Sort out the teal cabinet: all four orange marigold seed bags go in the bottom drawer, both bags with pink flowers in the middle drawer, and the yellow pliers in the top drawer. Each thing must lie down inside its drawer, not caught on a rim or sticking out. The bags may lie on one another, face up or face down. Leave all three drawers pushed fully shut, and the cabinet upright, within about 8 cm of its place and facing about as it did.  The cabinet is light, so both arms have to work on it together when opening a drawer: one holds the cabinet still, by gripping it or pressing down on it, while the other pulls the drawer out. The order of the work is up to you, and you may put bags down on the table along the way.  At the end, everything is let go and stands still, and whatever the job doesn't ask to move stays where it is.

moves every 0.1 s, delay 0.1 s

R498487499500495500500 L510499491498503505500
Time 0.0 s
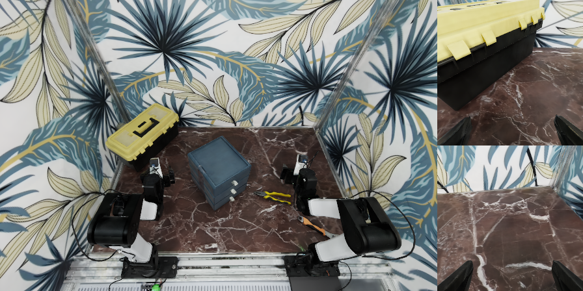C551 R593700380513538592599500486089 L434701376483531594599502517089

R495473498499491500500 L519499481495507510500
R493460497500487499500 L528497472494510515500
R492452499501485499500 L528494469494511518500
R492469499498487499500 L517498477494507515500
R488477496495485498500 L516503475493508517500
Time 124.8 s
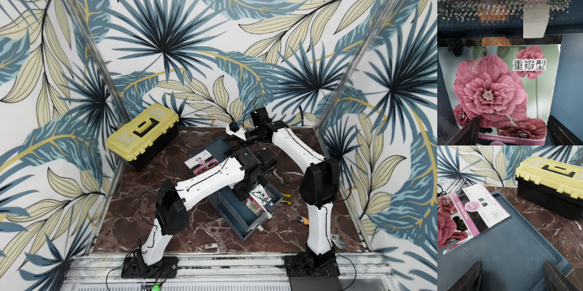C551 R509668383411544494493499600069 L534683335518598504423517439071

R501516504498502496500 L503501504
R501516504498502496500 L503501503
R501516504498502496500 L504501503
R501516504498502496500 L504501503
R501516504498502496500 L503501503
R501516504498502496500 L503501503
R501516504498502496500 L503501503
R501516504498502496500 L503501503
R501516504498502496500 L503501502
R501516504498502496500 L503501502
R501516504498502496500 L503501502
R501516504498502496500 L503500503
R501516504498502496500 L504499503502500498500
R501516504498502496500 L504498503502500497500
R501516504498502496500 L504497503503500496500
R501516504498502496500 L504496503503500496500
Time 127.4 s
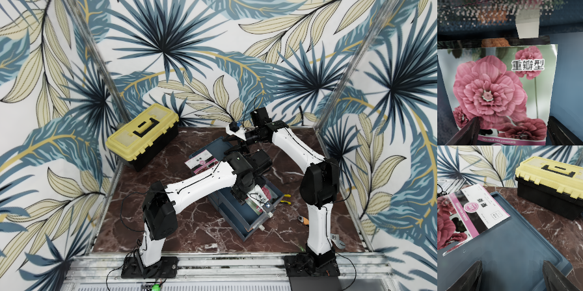C551 R509668383411544494493499600069 L535682336530595511425530441071

R501516504498502496500 L501488500508500491500
R501516504498502496500 L501487500509500491500
R501516504498502496500 L501487500509500491500
R501516504498502496500 L501487500509500491500
R501515504498502496500 L501487500509500491500
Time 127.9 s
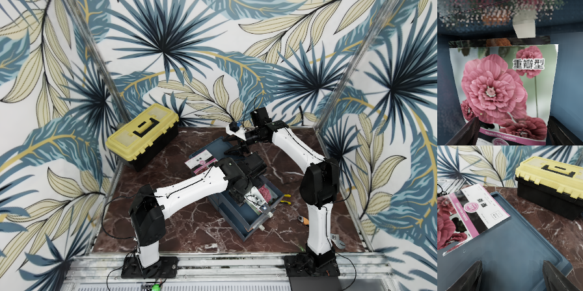C551 R509668383411544494493499600069 L534681335539591517429541443071

R501516504498502496500 L501486500510500491500
R501516504498502496500 L501486500510500491500
R501516504498502496500 L501486500510500491500
R501516504498502496500 L501486500509500491500
R501516504498502496500 L501485500510499491495
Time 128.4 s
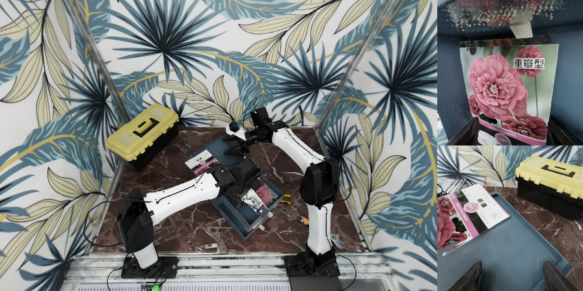C551 R509668383411544494493499600069 L534680335547585524433552447071

R501516504498502496500 L500484500511498490495
R501515504498502496500 L498483499513498490493
R501515504498502496500 L498481499513497489495
R501515504498502496500 L498479499513497489493
R501515504498502496500 L499478499514497489495
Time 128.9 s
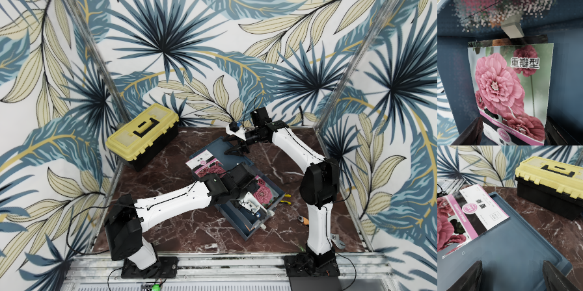C551 R509668383411544494493498600069 L534679336556576534440565453063

R501515504498502496500 L496476497513497488491
R501515504498502496500 L494475493512498489493
R501515504498502496500 L494474493511498488485
R501515504498502496500 L495475493510499488489
R501515504498502496500 L495481493508499491479
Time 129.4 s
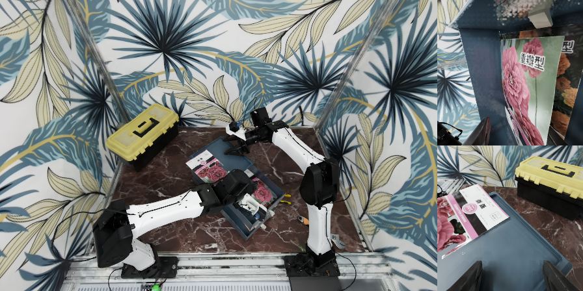C551 R509668383411544494493498600069 L535676338563562546451579462048

R501515504498502496500 L496485493506499494484
R501515504498502496500 L495492492502499500481
R501515504498502496500 L494497491498498504489
R501515504498502496500 L492500490496498506494
R501515504498502496500 L492500490496499506500
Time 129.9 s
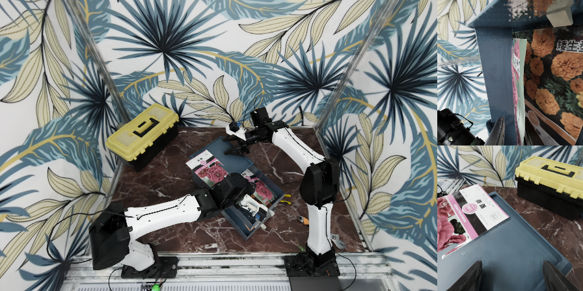C551 R509668383411544494493498600069 L536673338567553552458585467017

R501515504498502496500 L492500491496499505500
R501515504498502496500 L492500490496499505500
R501515504498502496500 L493500490496500504500
R501515504498502496500 L493499490496500504500
R501515504498502496500 L493500491496500503500
